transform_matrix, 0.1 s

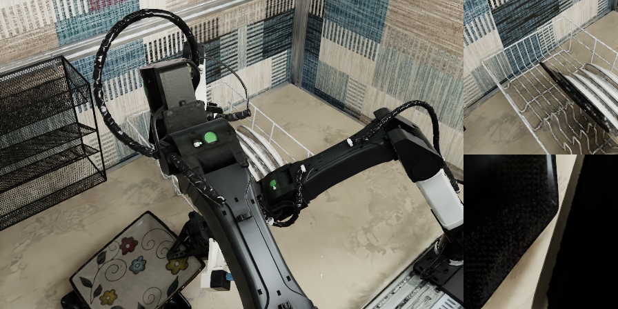R 319 224 137, 37 76 -53, 11 53 84, 12. L 328 163 446, 70 -57 -42, -67 -74 -12, 37. Camera -191 520 910, 57 -49 -66, -65 -76 1
right matrix: -0.920 0.113 0.375 0.319 0.374 0.533 0.759 0.224 -0.114 0.839 -0.533 0.137; gripper: 0.012
left matrix: 0.243 -0.667 0.705 0.328 -0.361 -0.736 -0.572 0.163 0.900 -0.116 -0.419 0.446; gripper: 0.037

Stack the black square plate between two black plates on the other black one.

right matrix: -0.881 0.052 0.470 0.334 0.444 0.432 0.785 0.242 -0.162 0.901 -0.403 0.138; gripper: 0.000
left matrix: 0.502 -0.580 0.641 0.337 -0.251 -0.808 -0.534 0.155 0.828 0.107 -0.551 0.403; gripper: 0.036
